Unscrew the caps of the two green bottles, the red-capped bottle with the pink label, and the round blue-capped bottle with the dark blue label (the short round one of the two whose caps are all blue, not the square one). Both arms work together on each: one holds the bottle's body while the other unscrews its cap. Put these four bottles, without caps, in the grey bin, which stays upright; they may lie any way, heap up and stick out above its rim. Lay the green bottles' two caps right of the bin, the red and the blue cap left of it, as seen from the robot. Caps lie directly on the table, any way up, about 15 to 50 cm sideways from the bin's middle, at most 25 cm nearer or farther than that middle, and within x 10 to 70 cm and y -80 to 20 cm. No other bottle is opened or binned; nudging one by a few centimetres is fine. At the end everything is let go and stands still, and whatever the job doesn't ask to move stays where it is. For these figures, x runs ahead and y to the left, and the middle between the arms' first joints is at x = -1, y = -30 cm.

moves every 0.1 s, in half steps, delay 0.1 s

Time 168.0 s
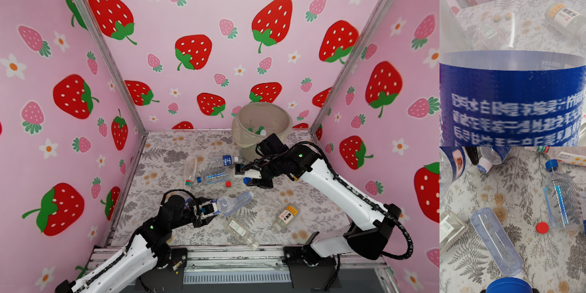C550 R527658337448585512500487599029 L498679319584535541527538412056

R462572542472556491490
R456574541473556490490
R458572540474556491490
R458568540476556490490
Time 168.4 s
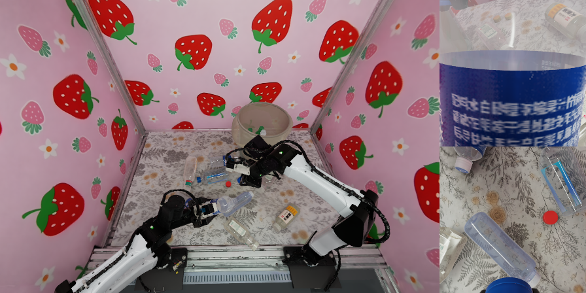C550 R522669342456589510525502597029 L498679319584535541527538412056

R461564541477556492490
R460562539478556494490
R461562536478556494490
R462562535478556494490
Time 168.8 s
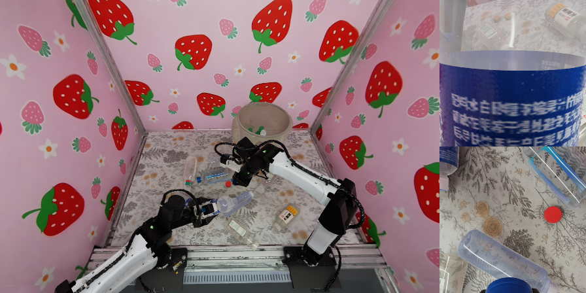C550 R517678347461592509549512587029 L498679319584535541527538412056

R462560535480556493490
R466560533479558491490
R468560532479558491490
R469560531479558491490
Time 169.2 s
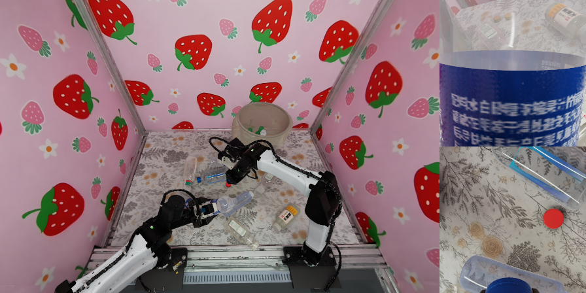C550 R511686352465593508569520569029 L498679319584535541527538412056

R473562529481558490490
R474562526481556490490
R475564525480556489490
R475564525480556489490
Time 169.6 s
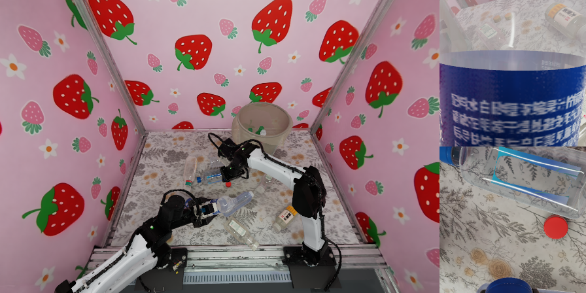C550 R507692357469595506585525546029 L498679319584535541527538412056

R477576524482554489490
R480588521482552489490
R485594513487538489490
R485590511493526492490
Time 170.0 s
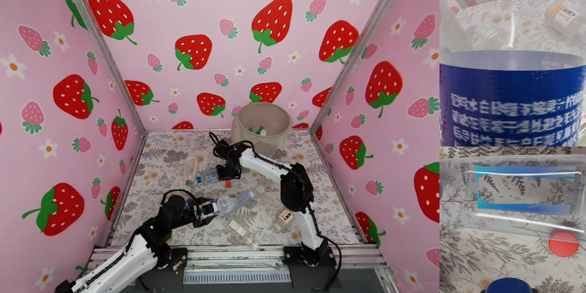C550 R503701361472596504594526521029 L498679319584535541527538412056

R488578507499518494490
R495558503501512493490
R501562497500506491490
R505566493499504489490
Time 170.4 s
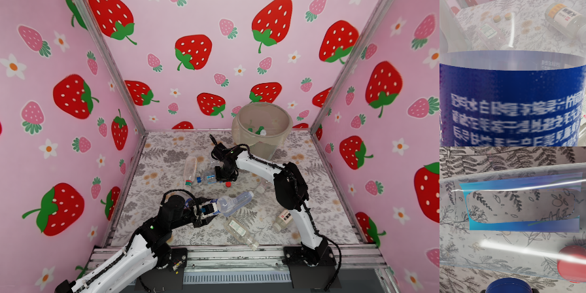C550 R500708363471596506595528513029 L498679319584535541527538412056

R508568491498502488490
R510568490498502488490
R509564488498502488490
R509562488498502488490
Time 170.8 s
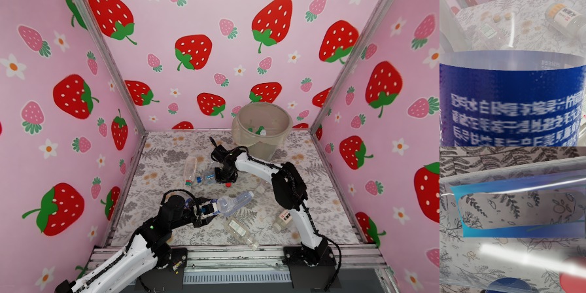C550 R500711363471596506595528512029 L498679319584535541527538412056

R509560488498502488490
R509562488498502488490
R512556489497502486490
R512550489498502488514
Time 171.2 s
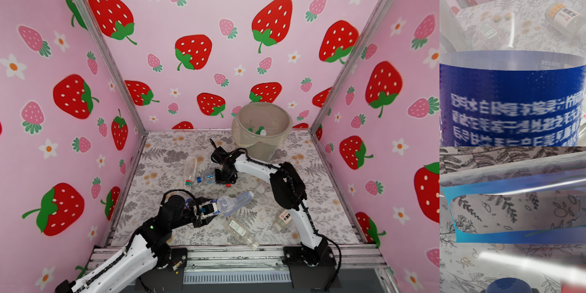C550 R500714363471596505595528512029 L498679319584535541527538412056

R512544489498502488513
R512540489498502488511
R512540489498500488500
R512540489498500488500
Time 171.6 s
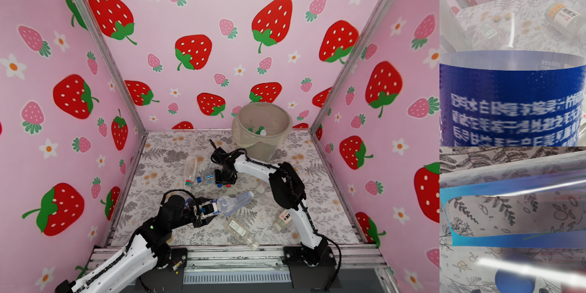C550 R500715363472596505595527512041 L498679319584535541527538412056

R511536487497500490500
R508526491498502492500
R505510497
R505506497
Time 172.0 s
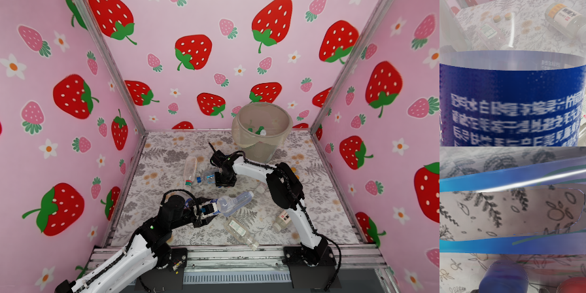C550 R501719362476597505596524512041 L498679319584535541527538412056

R504506495
R504506495
R504506495
R504504495
R504504495
R504504495
R504504495
R504504495
R504504495
R502504496
R502504496
R509456492496500498500
R515410487494498494500
R514364488501494506500
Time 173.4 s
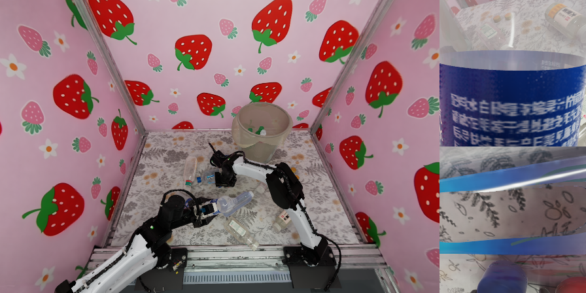C550 R502719361478597504597522511041 L498679319584535541527538412056

R504328495514492524500
R495348503518492529500
R497348502529486539500
R502364496534482543500
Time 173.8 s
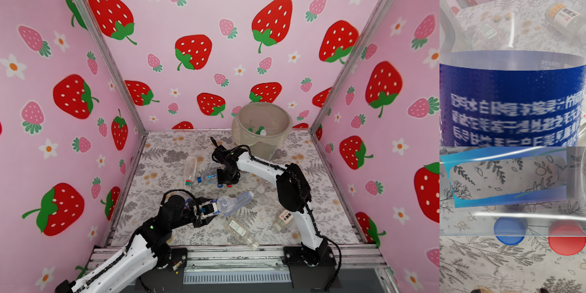C550 R504702357474596504596525513041 L498679319584535541527538412056

R510368490538478547500
R501352497548476556500
R489342504553474562500
R486342503555472561500
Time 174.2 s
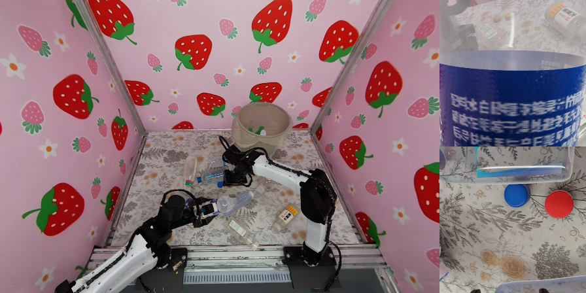C550 R510694351462592509591535521041 L498679319584535541527538412056

R485348502557472560500
R487352498556472558500
R489352493558472557500
R488348491560470558500
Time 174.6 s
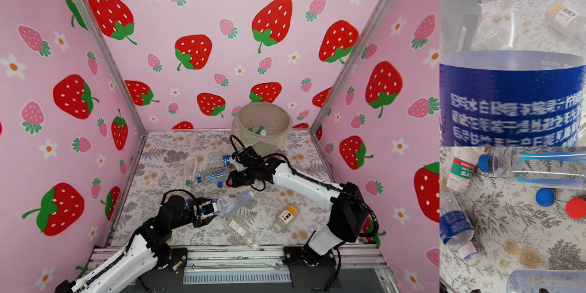C550 R512681347443580518579548537041 L498679319584535541527538412056

R489348485562470557505
R490350483563470554505
R493352479565470553500
R495356475566470552500
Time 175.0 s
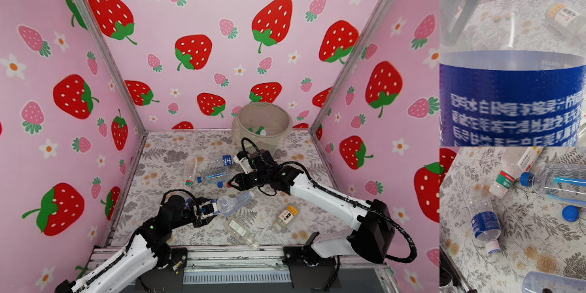C550 R513669341425562524562554557046 L498679319584535541527538412056

R499362470566472552500
R502366467566472552500
R506374462569472553500
R509380458569472553500
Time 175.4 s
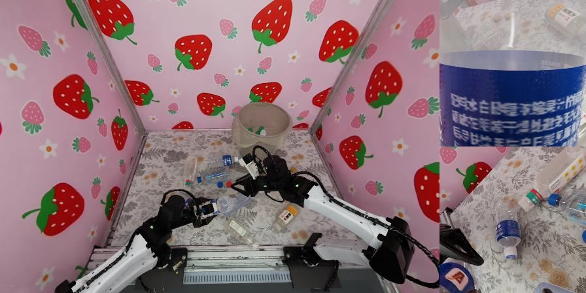C550 R514662336415546524548551571046 L498679319584535541527538412056

R513388454572474554500
R515392450572474554500
R521402444574476554500
R525406442574476554500
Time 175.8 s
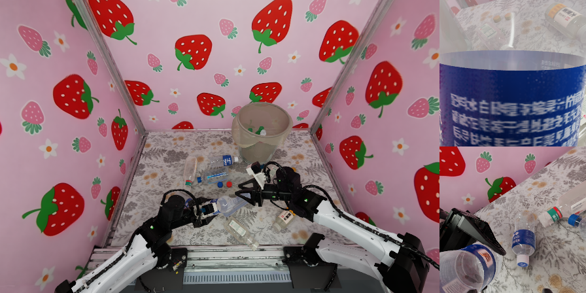C550 R517660328406528521532543585046 L498679319584535541527538412056

R529416438576476553505
R532422434578478552505
R523418450567484545500
R500420459561486543500
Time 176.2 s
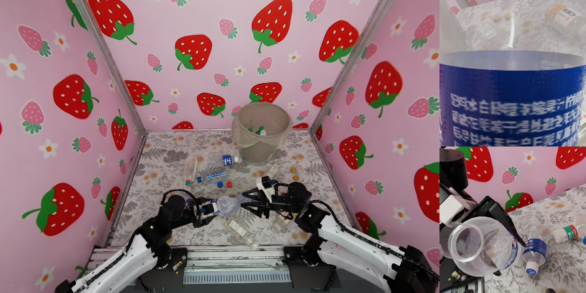C550 R520662319402509515517529594050 L498679319584535541527538412056

R480420465558488541500
R477432467553488537500
R477432479543494531500
R481420495538502531500
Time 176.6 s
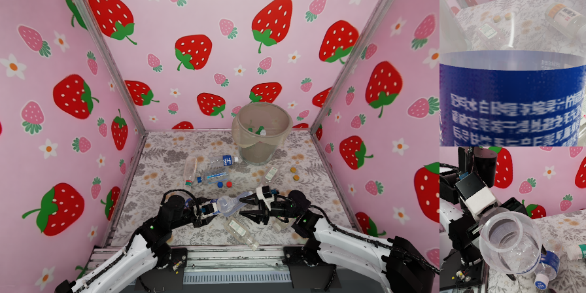C550 R517663314400500507507518598050 L498679319584535541527538412056

R483414498536504530500
R483420503531506526500
R487420505528506525500
R485416506528506525500
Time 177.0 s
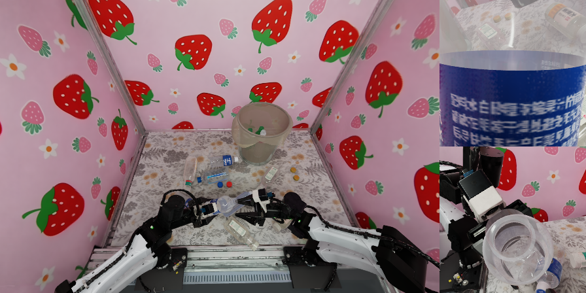C550 R513664313400498506506514599050 L498679319584535541527538412056

R485414506528506525500
R483412507526506526500
R490414506526504526500
R497414506526504526500
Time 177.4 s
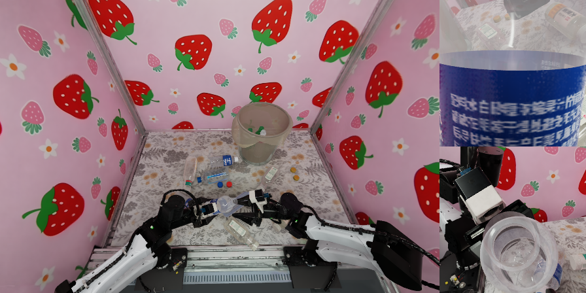C550 R511664313400498507506513599050 L498679319584535541527538412056

R500412504526504526500
R500412504526504526500
R500414504525504525500
R501414502524502526500
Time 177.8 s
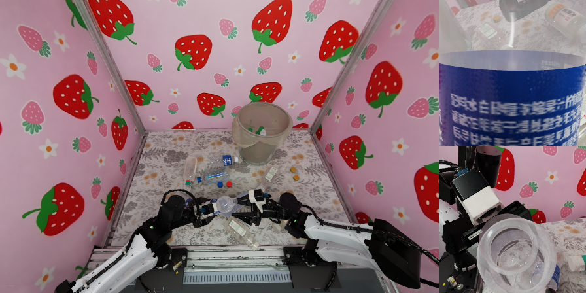C550 R510663314400497507507511599050 L498679319584535541527538412056

R503424501522502522500
R503446498516502516500
R503472498508502509500
R500492500
